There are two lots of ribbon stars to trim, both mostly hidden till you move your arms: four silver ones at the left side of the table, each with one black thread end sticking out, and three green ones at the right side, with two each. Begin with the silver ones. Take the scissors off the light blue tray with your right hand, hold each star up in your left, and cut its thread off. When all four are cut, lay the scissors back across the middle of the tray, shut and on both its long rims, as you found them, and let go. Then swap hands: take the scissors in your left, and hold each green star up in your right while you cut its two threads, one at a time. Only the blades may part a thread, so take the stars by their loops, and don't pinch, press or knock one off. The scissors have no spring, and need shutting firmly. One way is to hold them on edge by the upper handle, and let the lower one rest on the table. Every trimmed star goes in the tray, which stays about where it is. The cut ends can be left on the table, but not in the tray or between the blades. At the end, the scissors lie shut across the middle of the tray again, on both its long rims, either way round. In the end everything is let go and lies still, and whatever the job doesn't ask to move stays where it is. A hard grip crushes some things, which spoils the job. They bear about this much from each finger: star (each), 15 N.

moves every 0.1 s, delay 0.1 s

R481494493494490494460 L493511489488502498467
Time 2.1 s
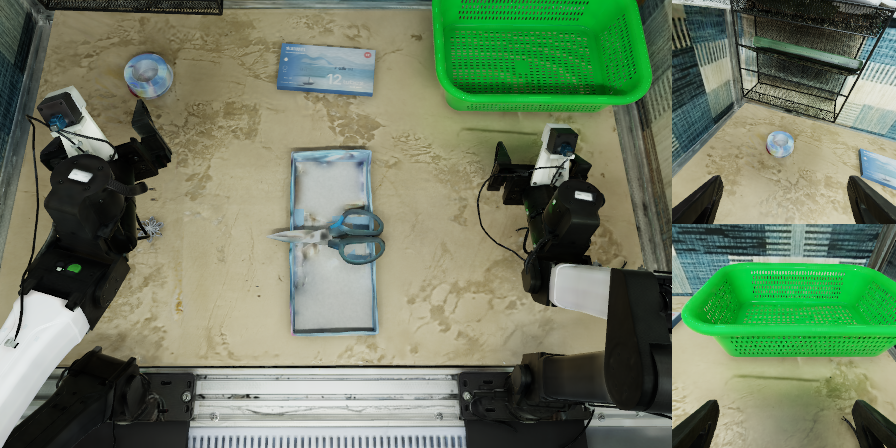C572 R579694349504528596600497497092 L422658339474522594595489529093

R463488486487480488460 L485523478476503496467
R447479481483471482460 L480529469467504494483
R440479480480466480476 L482529465463506492500
R440495474474466478485 L486537461459508491500
R441510467469466476500 L488544458456509491500
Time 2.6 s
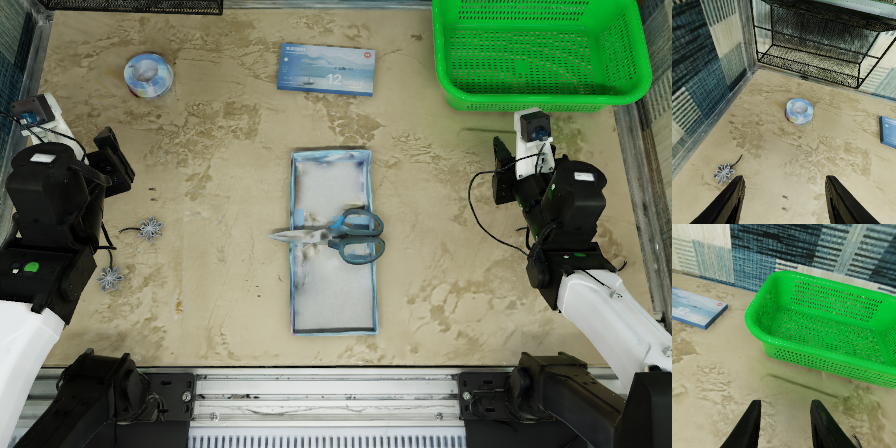C572 R562682345482540590594480527030 L412666330475553581594494533061

R442516463469466475500 L490548456454511491500
R444513462471466475500 L491546455455512491500
R447515463472466475500 L491541454456512490500
R449518463472466475500 L492536454458512490500
R452520463473467475500 L498522466471510493500
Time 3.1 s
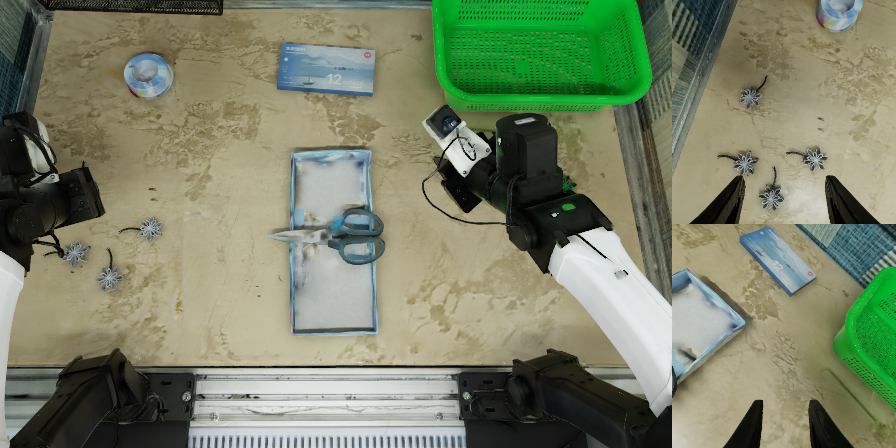C572 R535683335464575555560474575030 L402684314488592536596502528061

R454520463475467475500 L504510478483508495500
R455521463476467476500 L507499488493506497500
R457522464476467476500 L505495495498504498500
R458522464476467475500 L504494499499503499500
R459520464477467475500 L503494500
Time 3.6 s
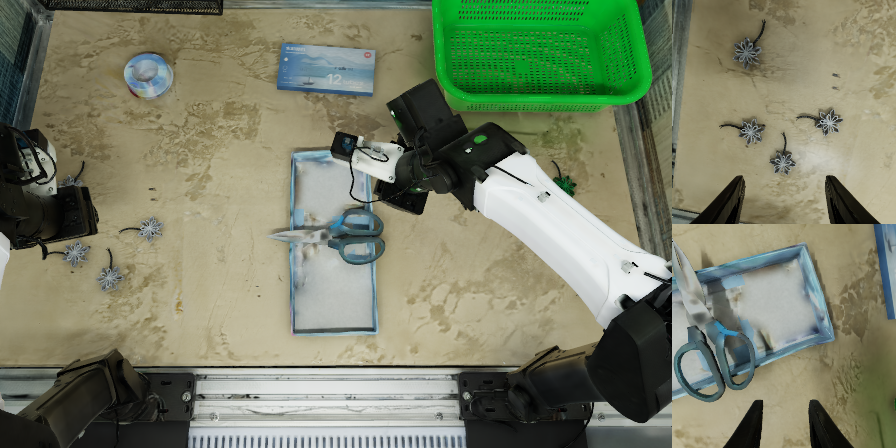C572 R512690326472595517516487598030 L403686310492596527597502523061

R477514470483476482500 L502495500
R497507476488486488500 L501498500
R512501482493494492500
R511497489495497495500
R506496494497498497500
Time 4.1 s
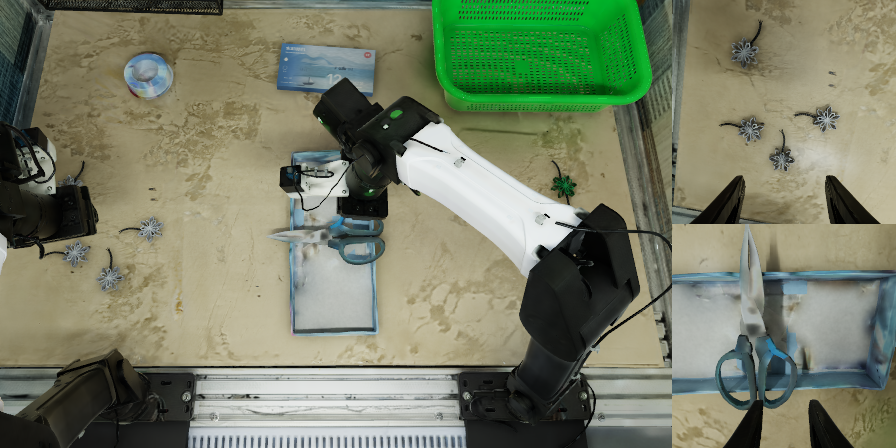C572 R507694320482598502499498600030 L403685310493596527598501522061

R505496496
R503497497
R502499498
hold
hold
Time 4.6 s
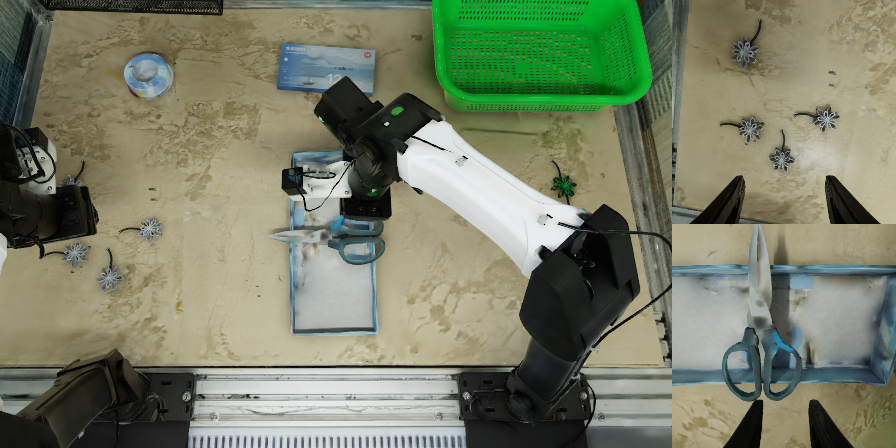C572 R508692319483599501498499600030 L403685310493596527598501522061

hold
hold
hold
hold
hold
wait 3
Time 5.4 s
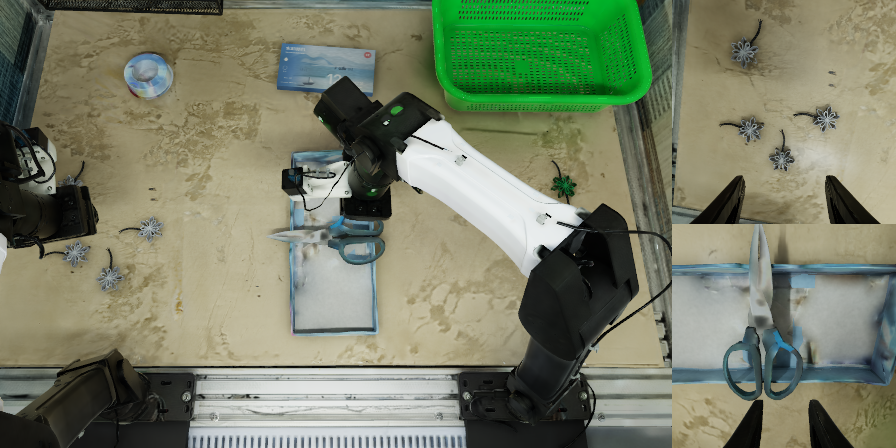C572 R508693319484599500498499600030 L403685310493596527598501522061

hold
R504513505 L508511505496480498510
R508526510500499500500 L515522509492461497510
R511539511 L521532511489444494506
R510545510500497500500 L517534510489433494500
R503540506500497501500 L514532510491427494500
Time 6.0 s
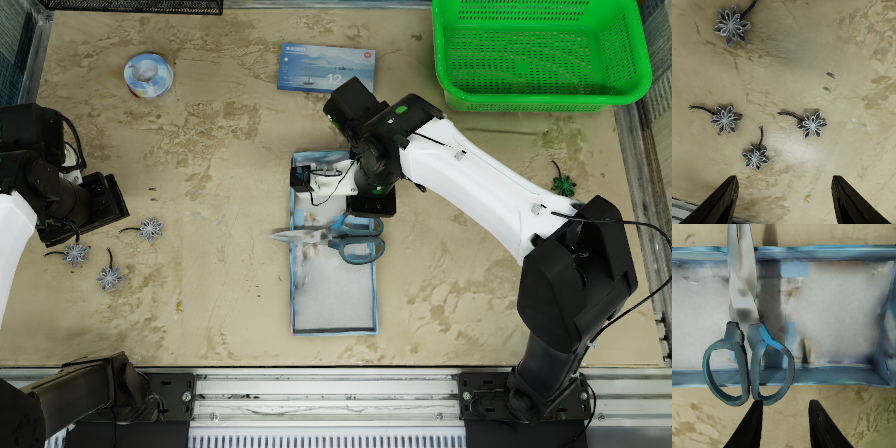C572 R513703323485599499499500600030 L413696313492599509578501562071

R497531504501497502500 L515531510493425493500
R492526502502497502500 L517532509495427492500
R493526499501498502500 L518533508496429490500
R496521496 L514533504498449493500
R498515494 L509534500498468496500
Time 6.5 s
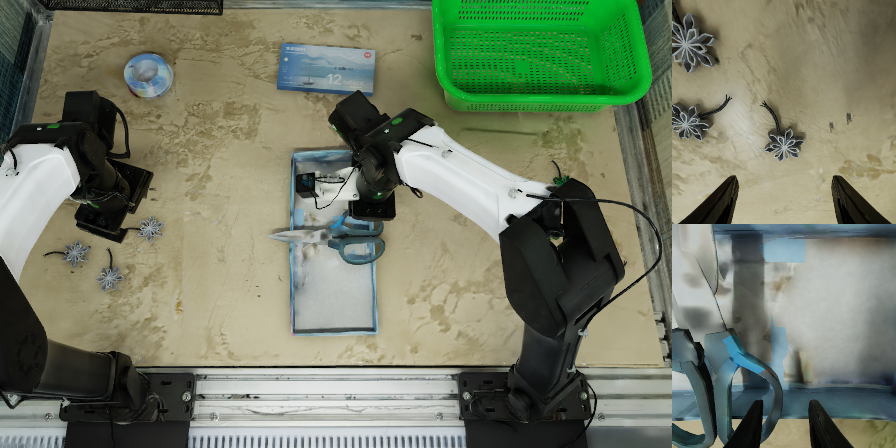C572 R512711325484599501498499600030 L419707318498600500516500599071

R498508493 L506526495498484498500
R498505493 L503518491497491499500
R498504493 L502510491497495500500
R499504492 L501507489496497500500
R499504492 L501507486495498500500
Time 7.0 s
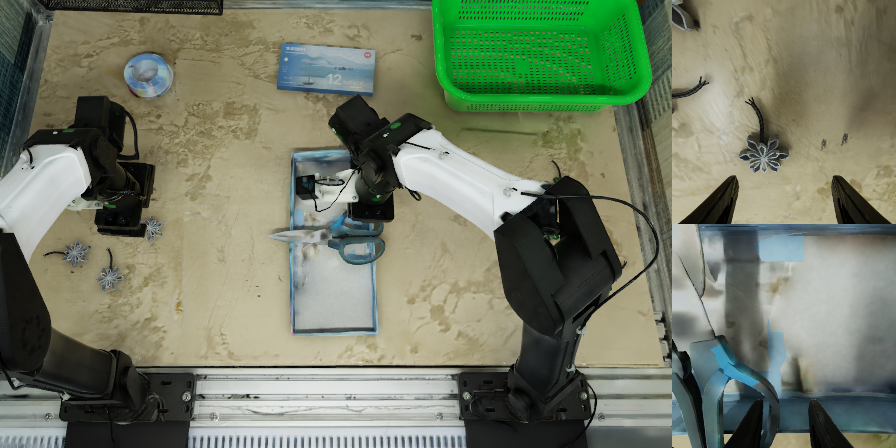C572 R512713325484599502498498600030 L420711321500600503503497600071

R499503492 L501507485494499500500
R498500495499499500470 L501506486495499500500
R498499498500499501470 L501504489496500500500
R499499499500500501489 L500503492497500500500
R500499500500500500493 L500501496
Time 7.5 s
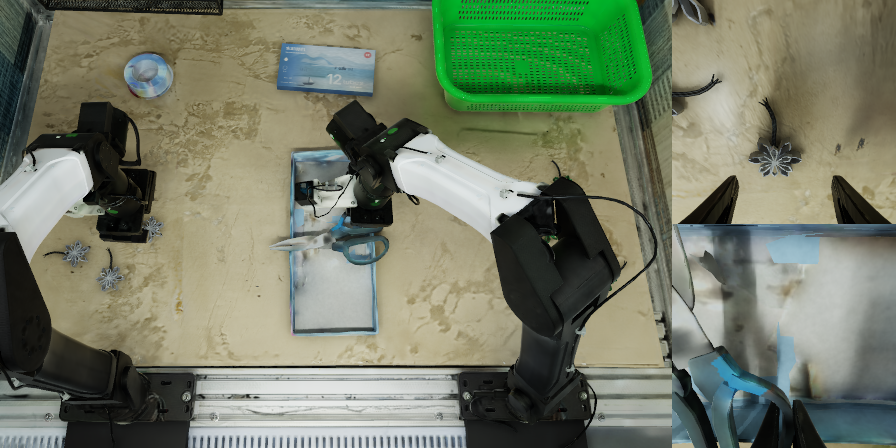C572 R511714324484599501496499600008 L421713317500600499502501600071

R501499499499500500493
R501499499499500500493
hold
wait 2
R499482501 L500508500
R498465502 L500516499
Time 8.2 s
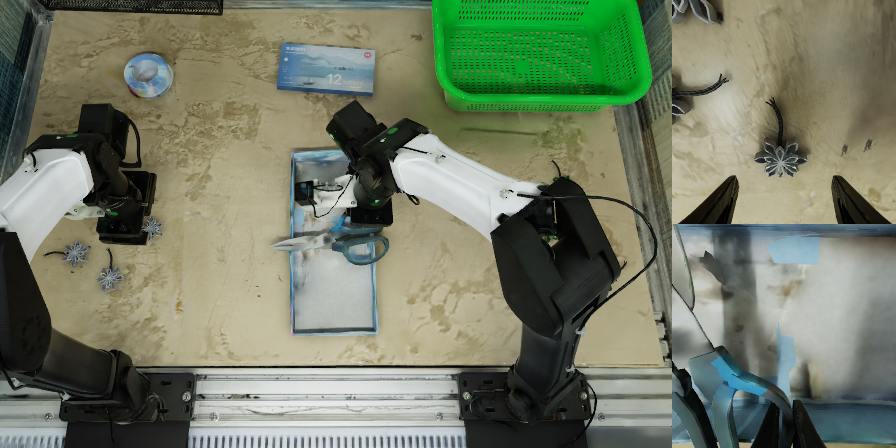C572 R511714323484599500496499600008 L421713317500600498502502600071

R484451514506496502493 L500520499
R471444526514493505493 L500518502
R461445533519489505493 L500511506
R458450536521487504493 L500506507503500501500
R457456540521487503493 L499503505
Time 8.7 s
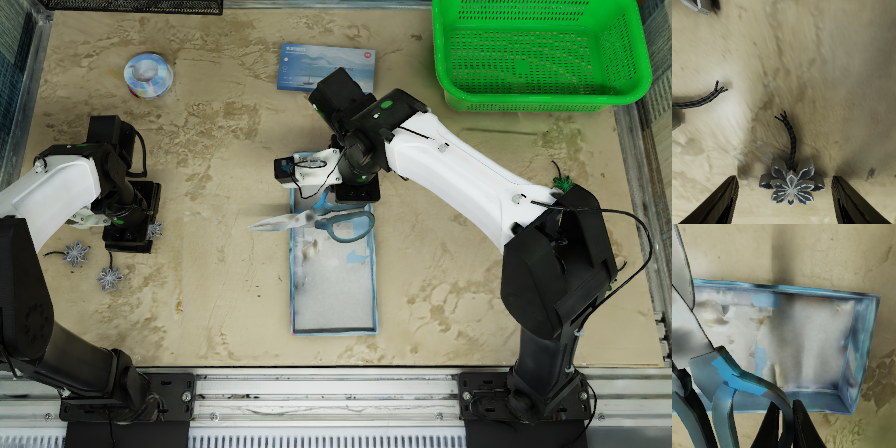C572 R499693332475596512488484598008 L421719315500600496502504600071

R458464542521488501493 L499501503
R463474541526485506493 L499501502502500501490
R466478539532482512493 L499500502502500501490
R467478539538478519493 L499500502502500501488
R461465545544476526493 L499499503502500501494
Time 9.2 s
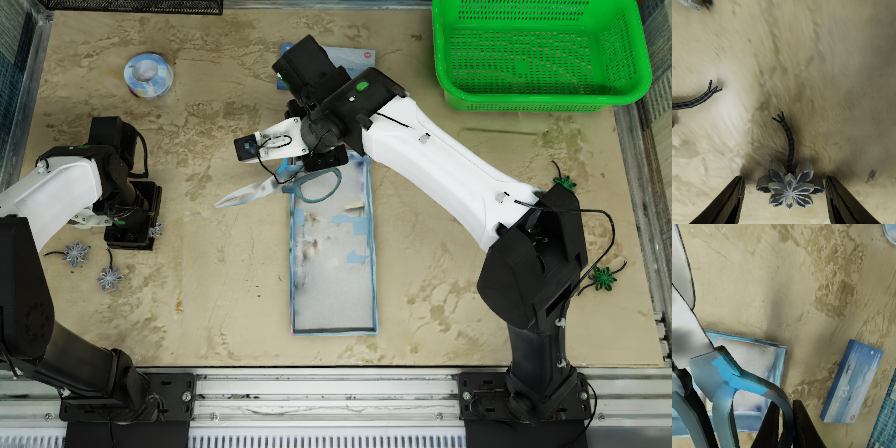C572 R485691344461587530467456584008 L421720315500600496502504600057

R453446552550473534493 L498499503502500501491
R449434556553472539493 L498499503502500501494
R450430555554472541493 L498499502501500501491
R451429550555471541493 L498498502501500501494
R451437544554471540493 L499498501
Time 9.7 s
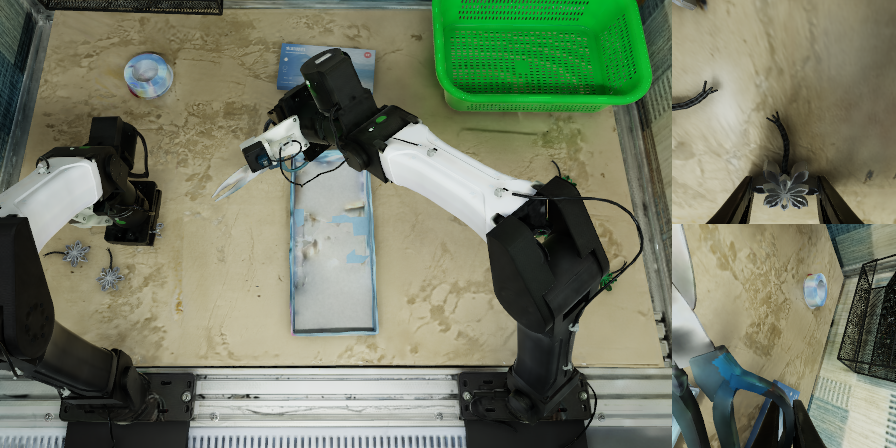C572 R472682359424549544471415544008 L421720316500600497502503600046

R455451536552471537493 L499498501
R468470519541478528493 L499476502
R480475505532486522493 L500454503
R492482493523493517493 L502450508499516500500
R496494488518496513493 L505458510498532500500
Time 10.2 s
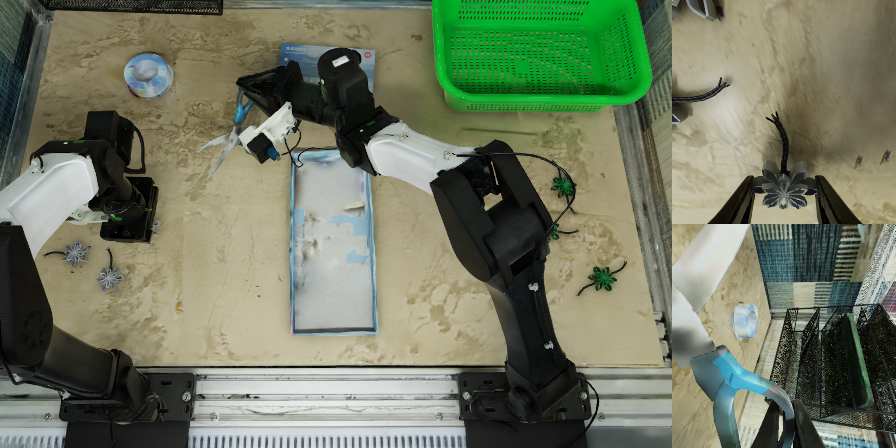C572 R462682367406511533490401505008 L421711318499600500504500600046

R499511490512499509493 L506478503492551501500
R500522494508500506493 L506490497489564503500
R500512498507501506493 L504496498488572505500
R500501502506502505493 L503497502490576505500
R500492503506502505493 L503496506492578506500
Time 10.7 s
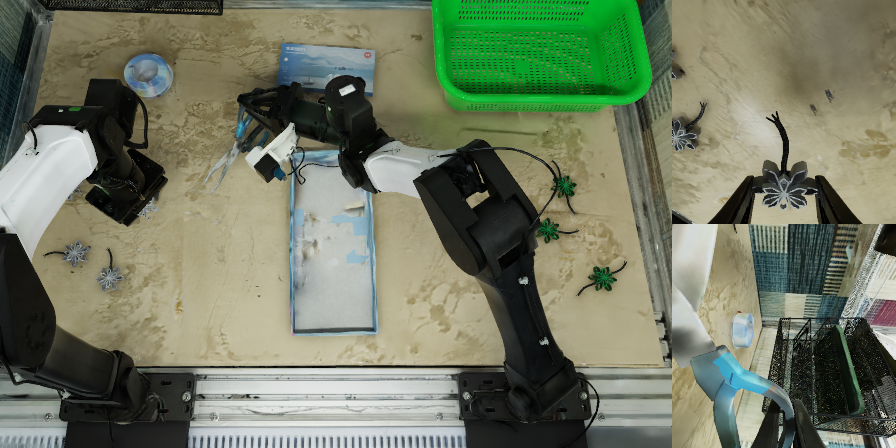C572 R462690363405506530494400499008 L422704321492600495574509566046

R500489504505502505493 L502496510493578507500
R500490504505502505493 L503497512495579508500
R500491504505503504493 L503497514496579508500
R500493504504503504493 L503498517499579508500
R500496503502502503493 L503497518501579508500
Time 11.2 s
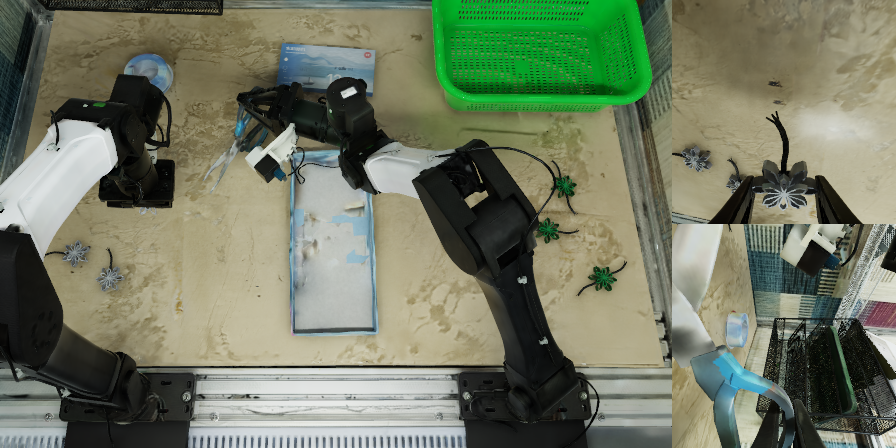C572 R462688364405502530497400495008 L423704325483598501598517488046

R500499503 L504496518503579507500
L506492521506580506500
L508491524509580504500
L510492525509581503500
L512493525510581501500
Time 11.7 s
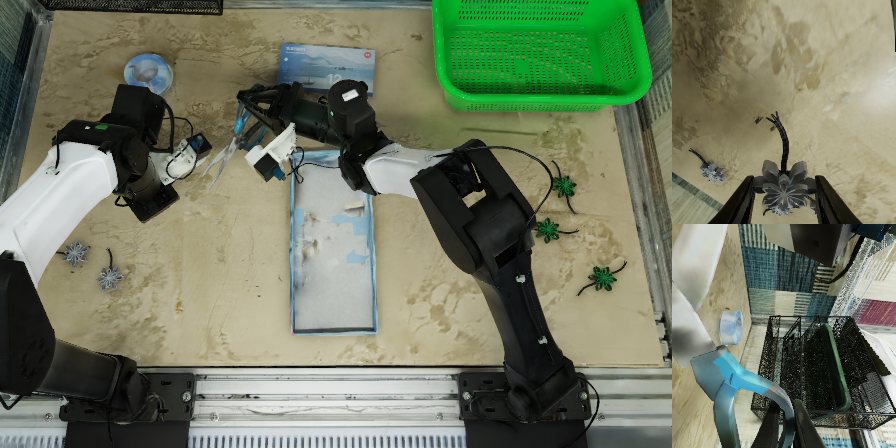C572 R462687364405500532498400494008 L425703330486597520538524411046

L514493525510581498500
L517493527510573496500
L521493529510565495500
R500502500 L526494535508546495500
R499503500 L528496542506529495500
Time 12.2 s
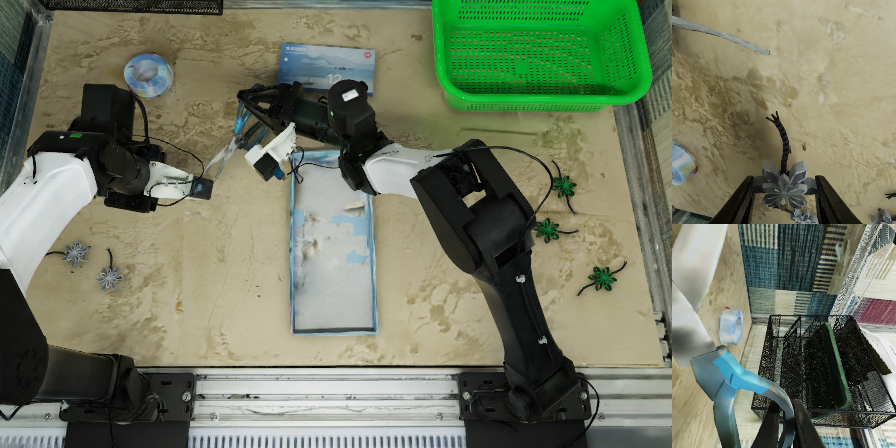C572 R462687364405500532498400494008 L429703336505596527472527408046

R499503500 L523496535505516495500
L517496522505509495500
L513496510503506495500
L510496508503505495500
L510496508503504495500
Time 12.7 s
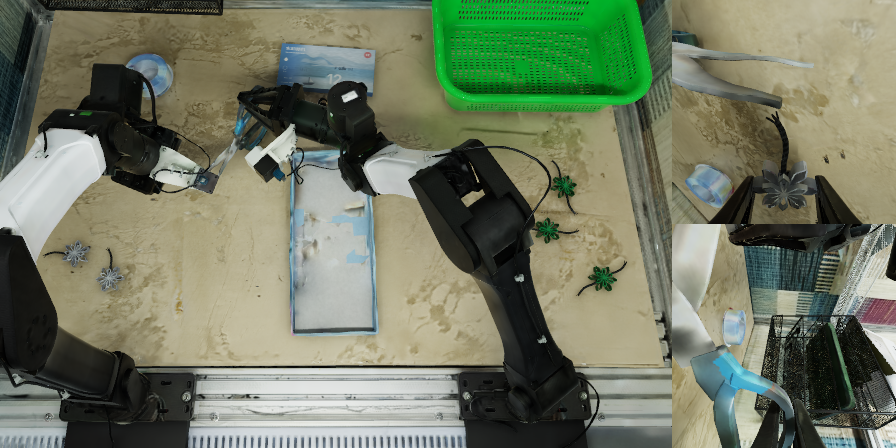C572 R462689364405500532498400495008 L432703343508596528463529412046

L510496508503504495500
L509497507502503495500
L506497506502502496500
L504499505
L501501502
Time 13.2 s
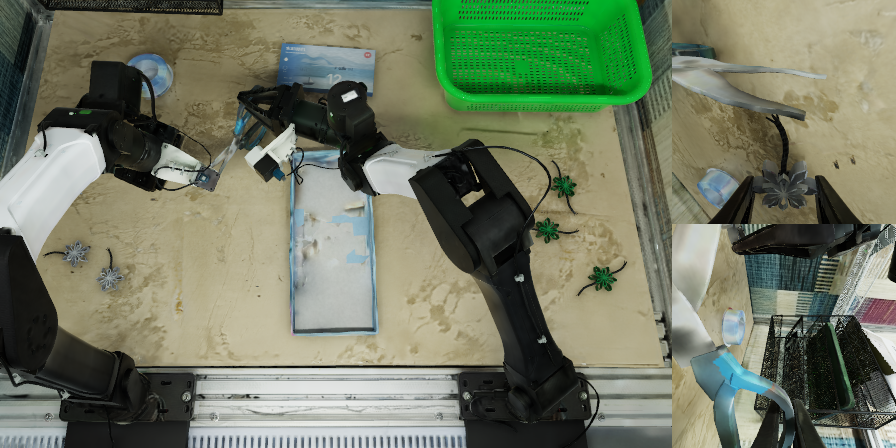C572 R462688364405500532498400495008 L434702344514594531462534414046

hold
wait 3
R500501499 L508499496
R500503499 L518497493
R500503499 L523497490
R500503500 L521497488
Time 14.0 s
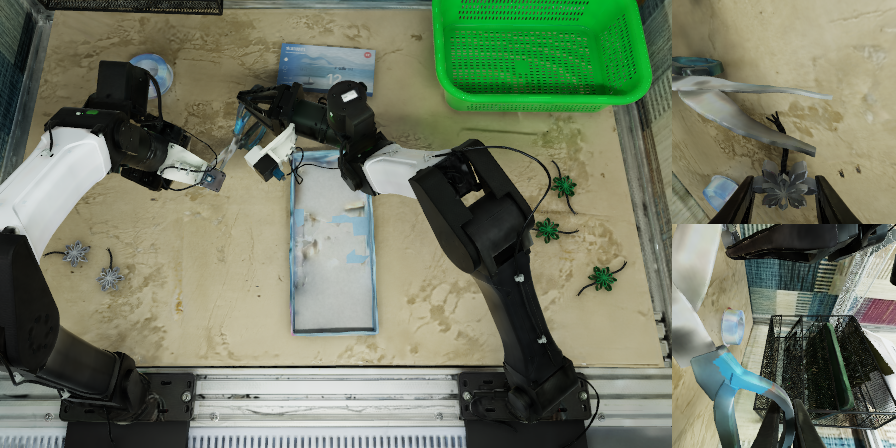C572 R462688364405500532498400495008 L441702344516594529459534415046

R501508500492500501493 L509498490500496502500
R501514500484500502493 L500499492500496502500
R501520499477501504493 L495499494500496502500
R501524499473501504493 L495500495501496502500
R501528499472501504493 L495499495501497502500
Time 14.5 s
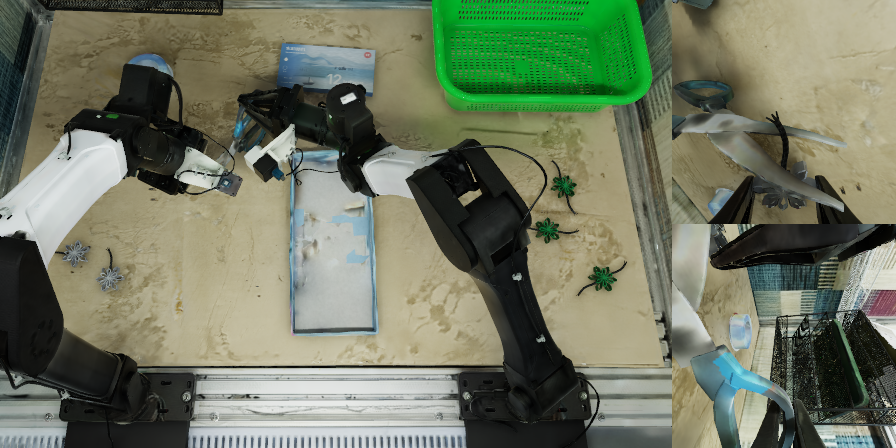C572 R462692364405502532501401510008 L443702343516594529460533415046

R502530499472501503493 L495499494500497502500
R503538497475501499493 L495498495500497502500
R504545495478501494493 L496498495501497502500
R507559491478501490493 L496498496501498502500
R510575488476500485493 L497498496
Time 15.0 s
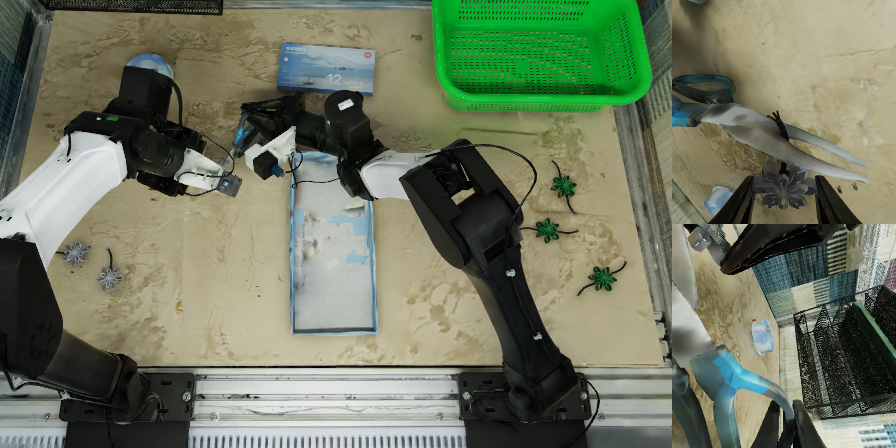C572 R462698364406505532506405530008 L442702342514594530461533414046

R512588484473500482493 L499500497
R515599480470500479493 L500501497
R515599480471500479493 L501501497
R516599480471500479493 L501501497
R516598480471500479493 L495501500
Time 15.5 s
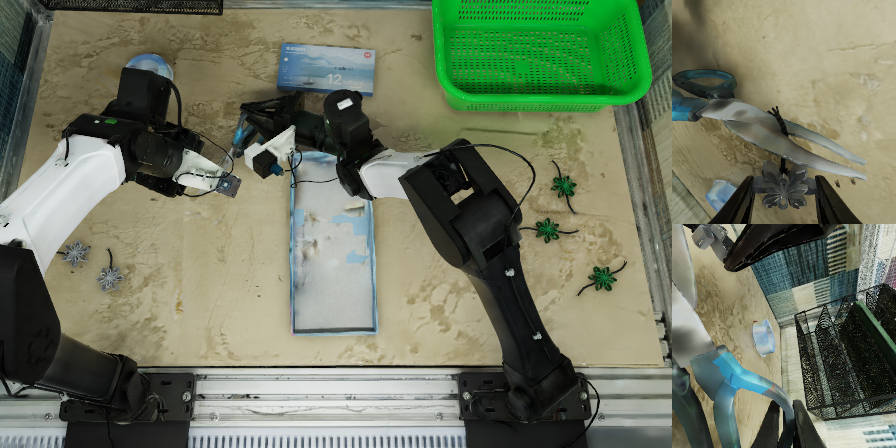C572 R461698364405505532506405531008 L442702342513594531462534414046

R516598480471501479493 L489501503
R516598480471501479493 L480501508
R516598480471501479493 L474501512
R516598480471501479493 L481500511
R516598480471501479493 L492501510500503498500
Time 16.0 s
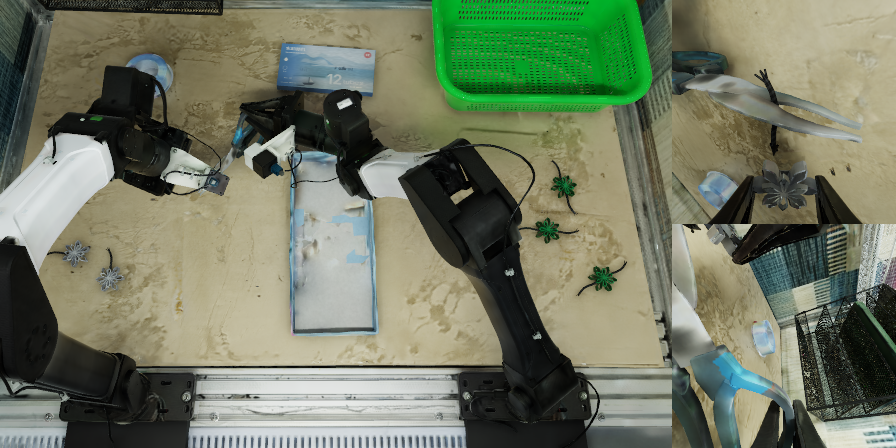C572 R461698364405505532506405531008 L434701343511595531463533413046

R516598480471501479493 L501502507499503498500
R516598480471501479493 L503502507499503498500
R517598480471501479493 L502502507500503498500
R516598480471501479493 L502502508500502498500
R516598480471501479493 L502502506
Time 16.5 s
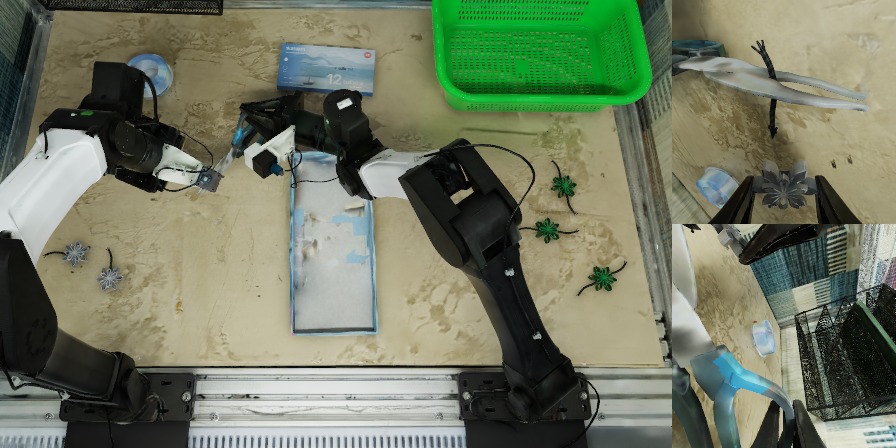C572 R461698364405505532506405531008 L435702344512595529462532413046

R516598480471501479493 L502500505
R516598480471501479493 L501499503
R516598480471501479493 L500499503
R516598480471501479493 L500500502
R517598480471501479493
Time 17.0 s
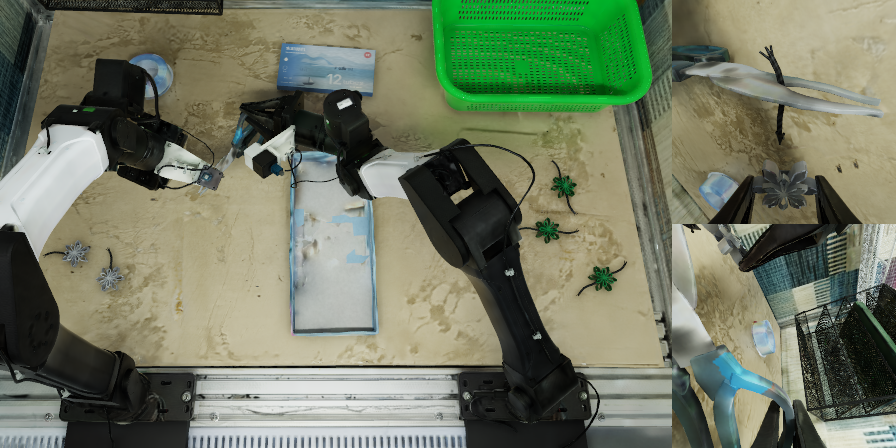C572 R461698364405505532506405531008 L435702345514595530461533414046

R516598480471501479493
R516598480471501479493
R516598480471501479493
R516598480471501479493
R513576485478501484493 L492499473493496503500
R509553491484501489493 L484497445485493506500
R507536493489501492493 L480495422478489508500
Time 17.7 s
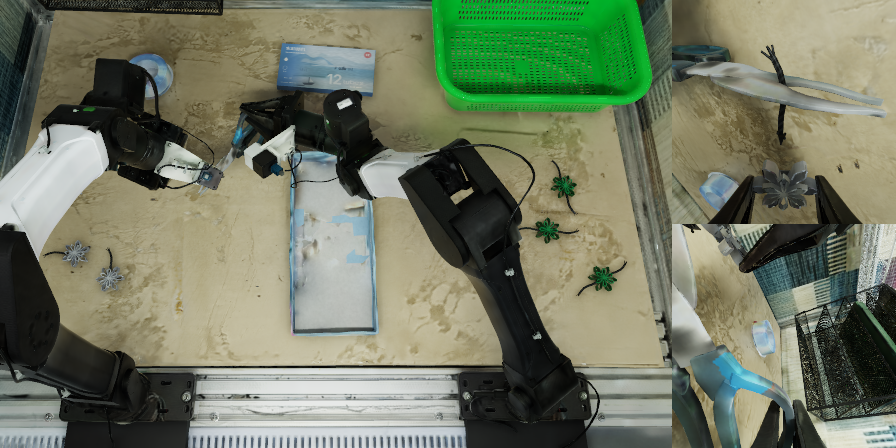C572 R461698364405505532506405531008 L434702339512596525463527411046

R505518496494501496493 L478492410475486510500
R504510497496501498493 L492494412476492510500
R503501498498501500493 L505498417478498510500
R503495498506500498493 L529501428484511508500
R503489498513500496493 L545501439489521507500
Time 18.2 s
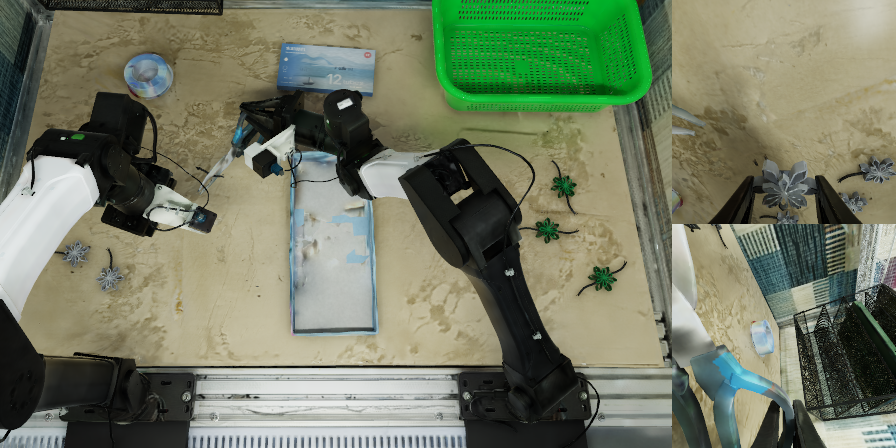C572 R461697364405504532506404528008 L438700313503600504459505409046

R503484498520500495493 L558502450494527505500
R503479498524500494493 L563502458497529505500
R504476499525500494493 L564503462498528505500
R504473499526500495493 L564504466499528505500
R504474499519500497493 L566504472500527504500
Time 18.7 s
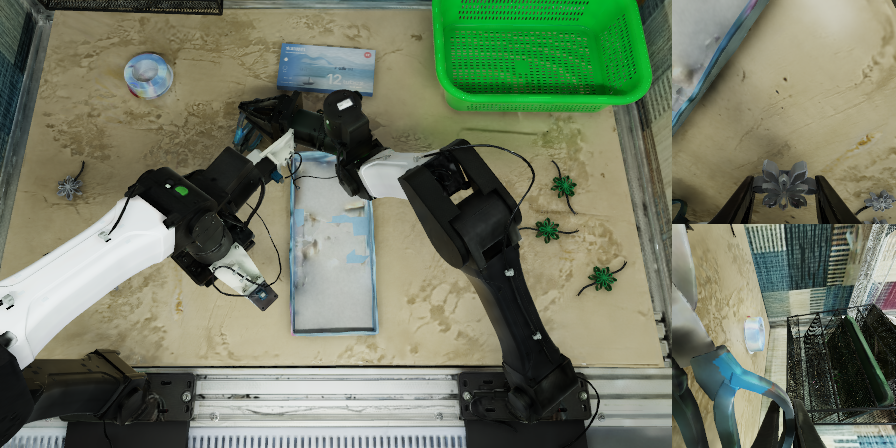C572 R461696364405503531499400507008 L467701298502600500424501435046

R504475499513500498493 L568502476501528503500
R504477499508500500493 L569501478502529502500
R504477499506501500493 L569501478502530502500
R504476499504501501493 L553507482502520503500
R504474499504500501493 L536513486502511503500
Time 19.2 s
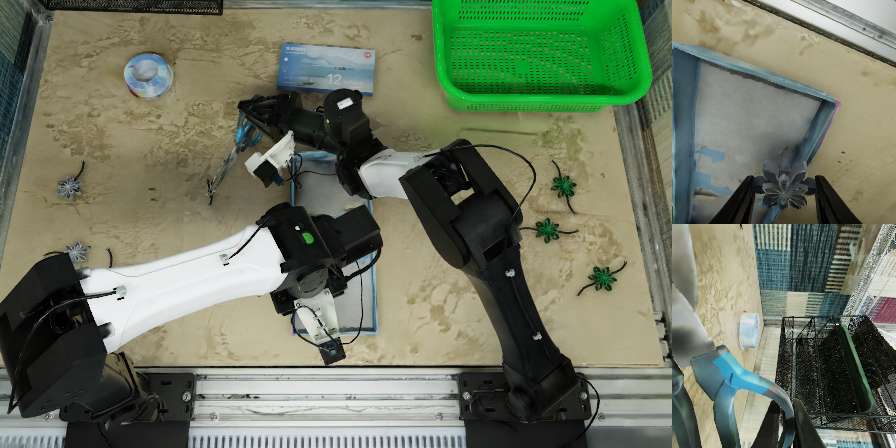C572 R461694364405502531497400497008 L501703286502600499404502471046

R503477500503500501493 L512511493502503504500
R503484499 L500506499502500504500
R503489499 L497500502502499502500
R503490499 L497498502502499502500
R503490499 L496499501502499502500
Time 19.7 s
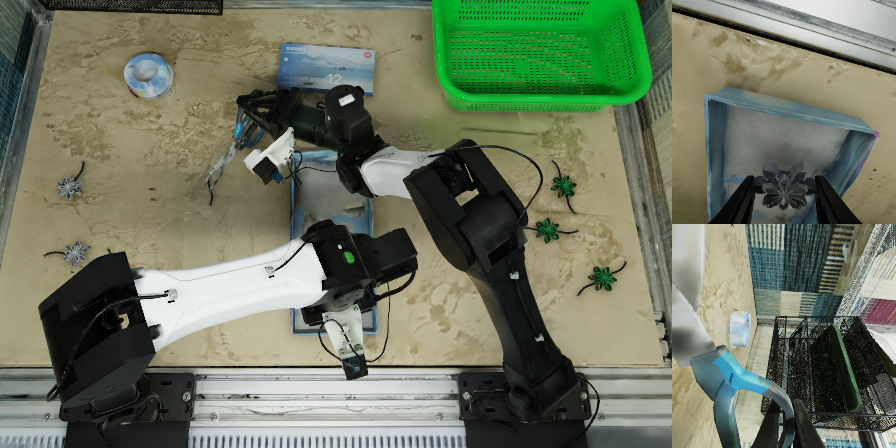C572 R461692364405501531498400496008 L503706285501600499404501474046

R503490499 L495499501502499503500
R503491499 L495499501
R503494500 L496499500
R502498501 L497500499
R502502501 L497500498
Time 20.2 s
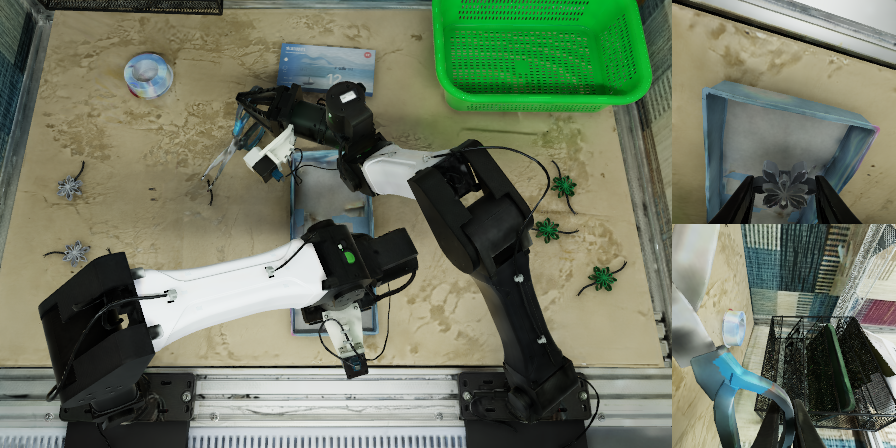C572 R462688364405500531498400495008 L502705285499600501404500473046

R501503501 L498501498
R501503501
R501503501
R501502501
R500503500
R500502499
R500502500
R500502500
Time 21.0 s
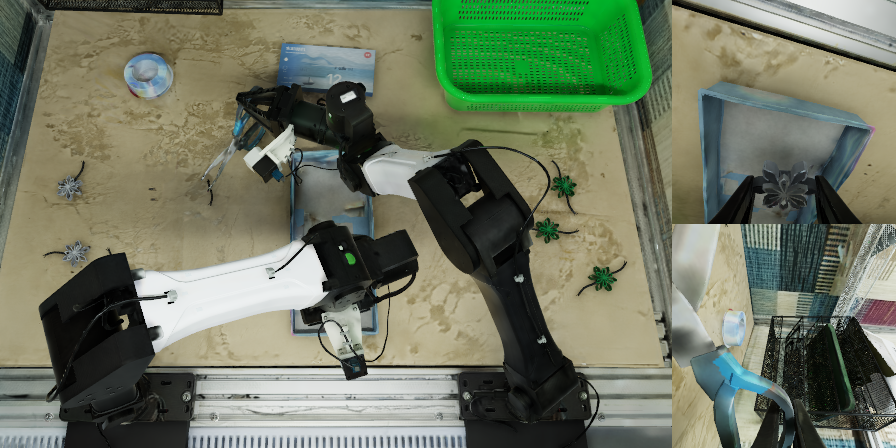C572 R462689364405501531498400495008 L502705285499600501404499473046

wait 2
L501513497
L502526494
L501535494
L501537497
L504526501
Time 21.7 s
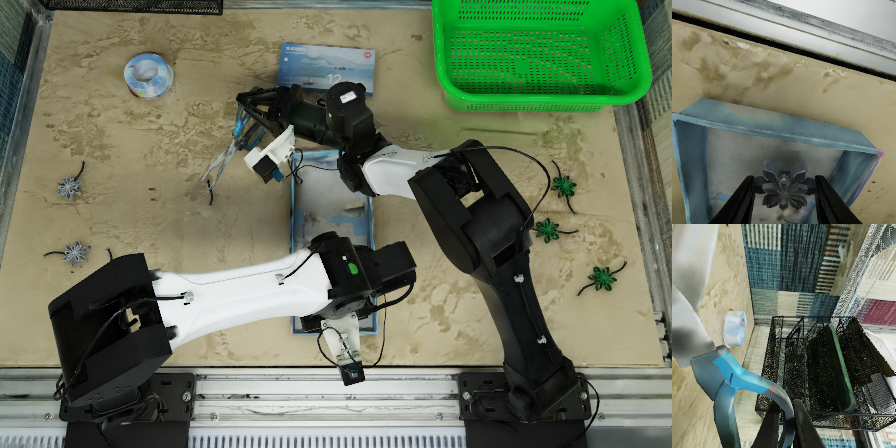C572 R462689364405501531498400495008 L501714283496600500404496473046

L506517503501499496500
L506510503501499496500
L504508502
L502506502
L501505501
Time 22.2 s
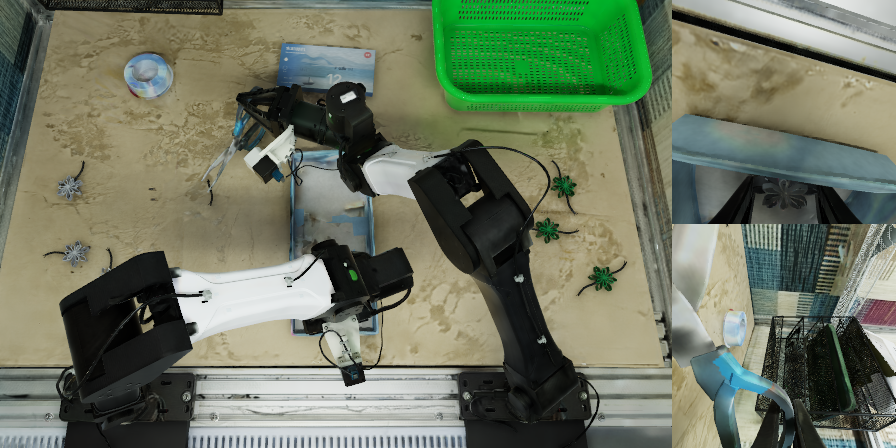C572 R462689364405501531498400495008 L503718283499600501404499473046

L499504501
L499504500
L499504500
L499503500
L499502500
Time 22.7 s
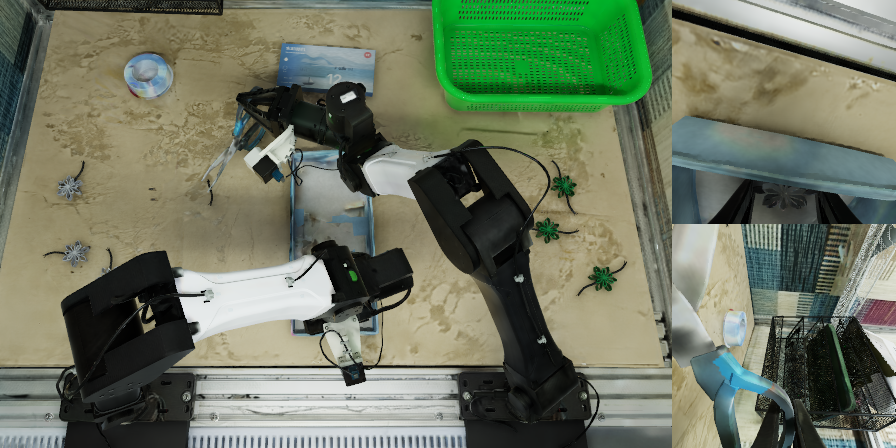C572 R462689364405501531498400495008 L503719283499600501404499473046

hold
hold
hold
hold
L500500499499500500509
L500500500499500500509
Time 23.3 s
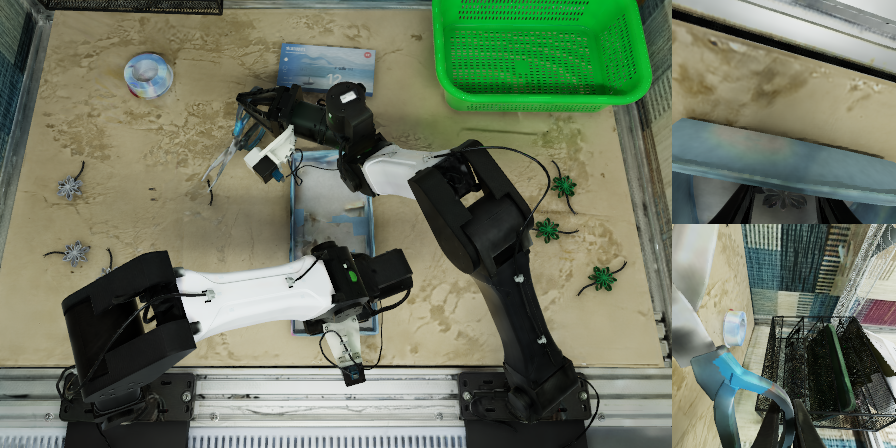C572 R462689364405501531498400495008 L503719283499600501404500473051

L500476500500500500506
L500453500
L486446503500487500500
L472446506501473498500
L445463507501453499500
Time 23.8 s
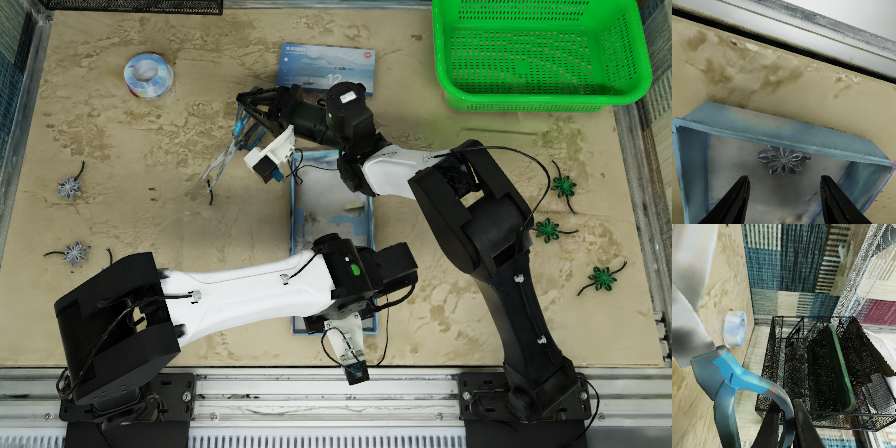C572 R462689364405501531498400495008 L499707285500600501409500459054

L427482508500439501500
L420495507499430502517
L424497508500427500517
L429495510502425498509
L431495511503425498500
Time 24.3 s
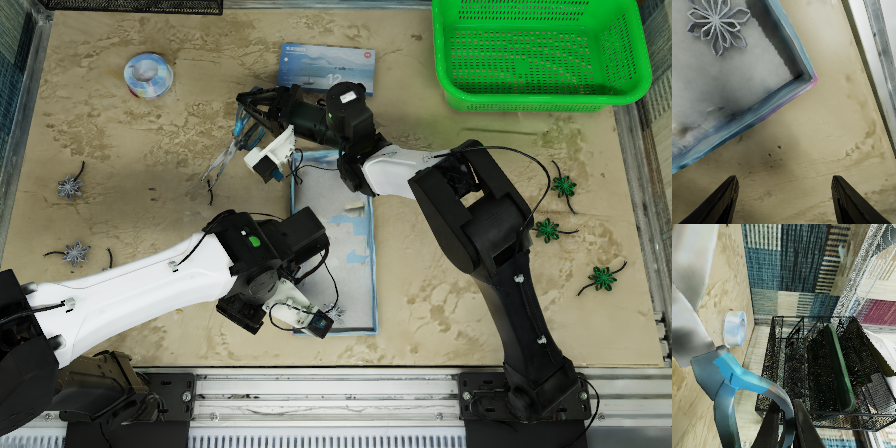C572 R462689364405501531498400495008 L468706289497600498466497406071

L432496512504425499500
L431498511503426499500
L429499510502427500500
L429499509502428500500
L429499509502430500500
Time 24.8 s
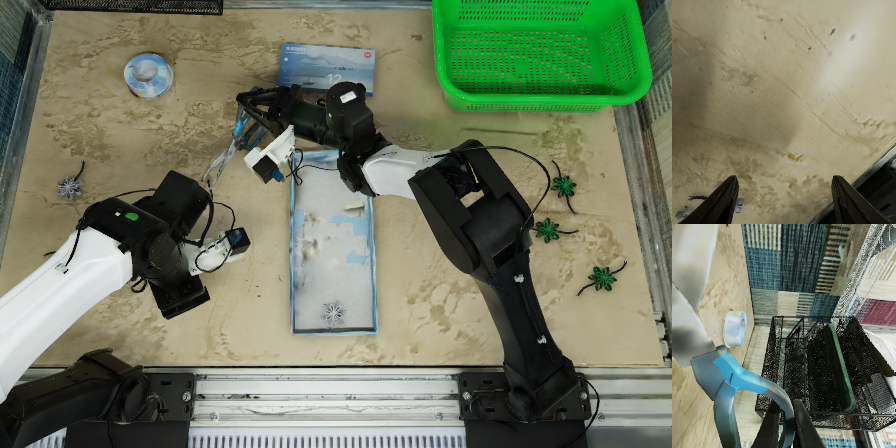C572 R462689364405501531498400495008 L435707294498600498562499422071

L430499509503431501500
L431501510503432501500
L433503512503432502500
L454513512503454502500
L474519514504475502500
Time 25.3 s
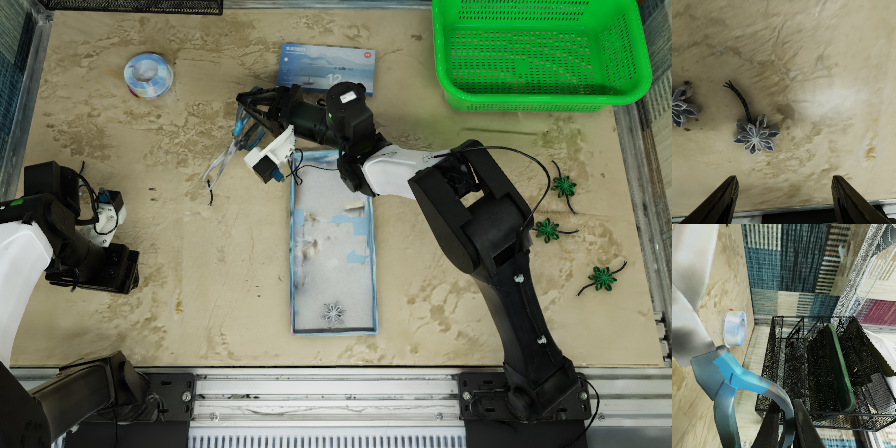C572 R462689364405501531498400495008 L407711293501600494600500506071

L490513515506492503500
L494507510505497503500
L495500508504499503500
L495498507504499503500
L496498505503500502500
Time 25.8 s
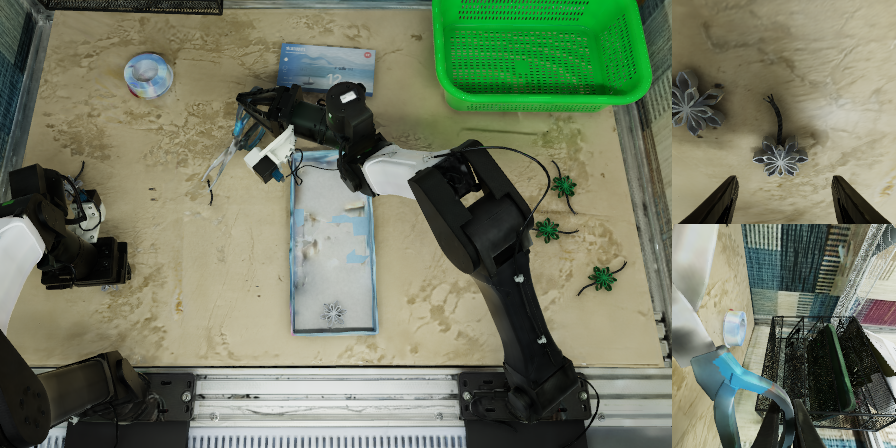C572 R462689364405501531498400495008 L406714295500600497599500510071

L496498504502500502500
L497498503
L497498502
L497498501
L498498501
L498498501
L498498501
L499498501
L499498501
L499498501
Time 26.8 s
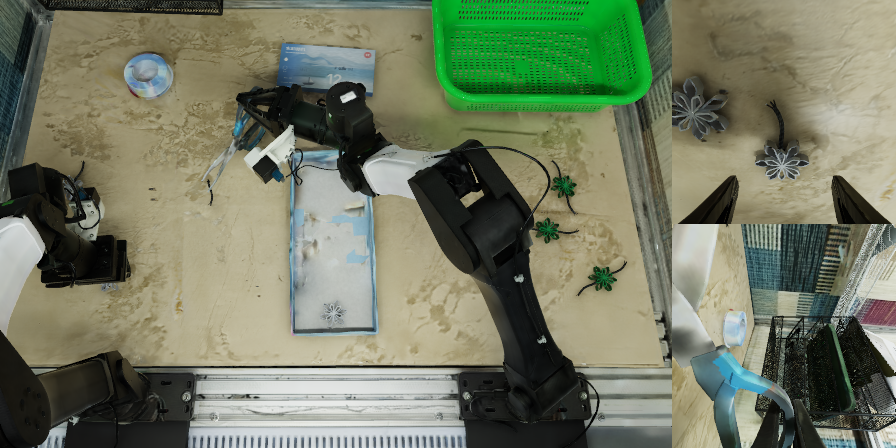C572 R462689364405501531498400495008 L406714296500600499599500510071

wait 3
L498507500
L497515500500499500500
L497519500
L499523497
L501518496
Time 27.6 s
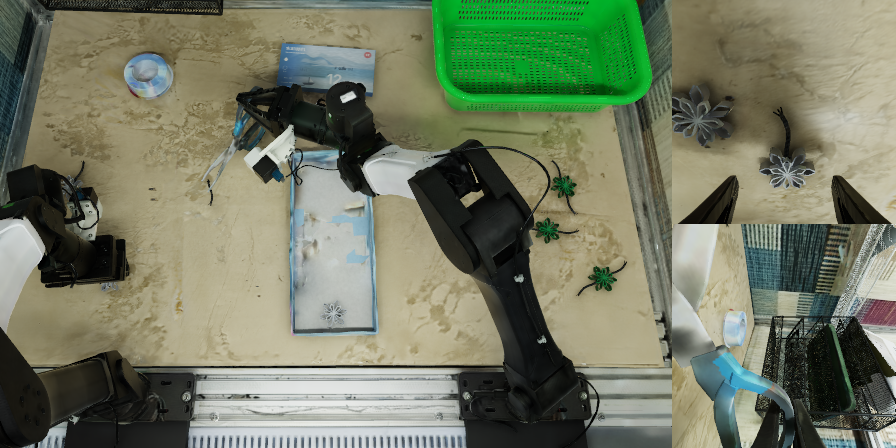C572 R462689364405501531498400495008 L404717297499600499599501512071

L502513496
L502509496
L502508494
L503508493498500499489
L503507493498500499489
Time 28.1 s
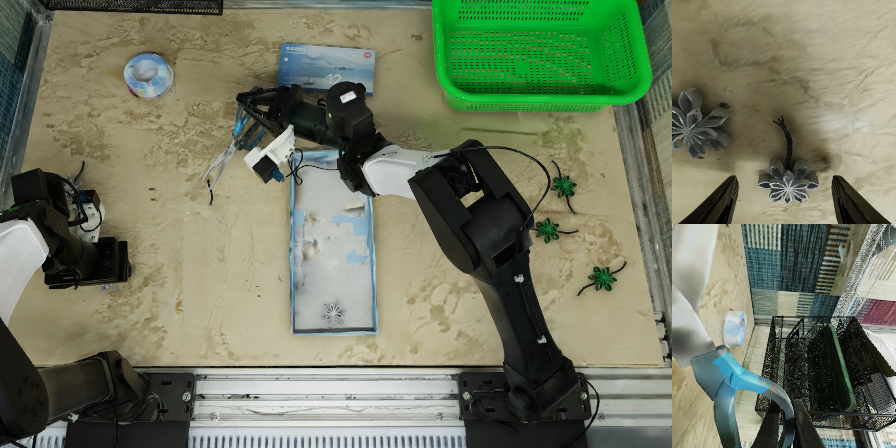C572 R462689364405501531498400495008 L404718297499600500599501512063

L503506493498500499489
L502505494498500499495
L502505495498500499492
L501503497499500499494
L501502498499501499491
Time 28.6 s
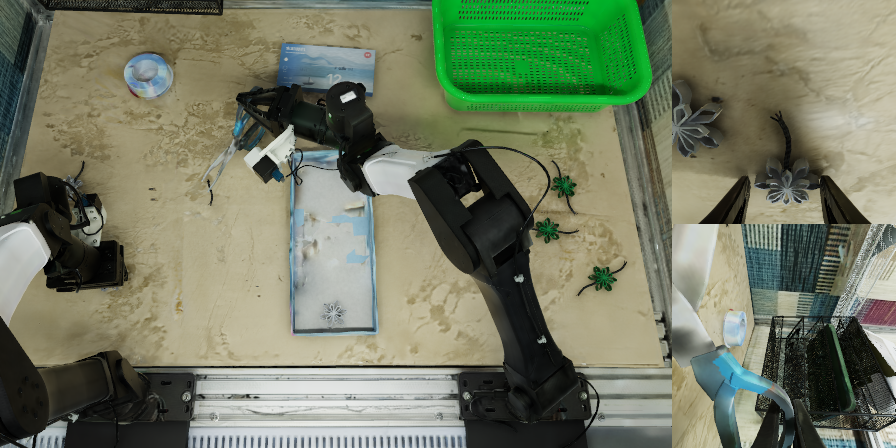C572 R462689364405501531498400495008 L405719295499600499599501512049

L501502499499501500494
hold
hold
L501479501
L502456502
